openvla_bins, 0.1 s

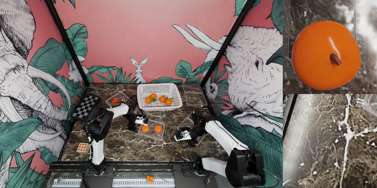R 253 303 776, -53 64 56, -24 -74 62, 81. L -20 246 902, 44 71 55, -29 69 -66, 79. Camera 882, 1 -64 -77

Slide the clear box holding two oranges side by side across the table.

128 128 128 128 128 128 216 133 131 125 128 123 122 216
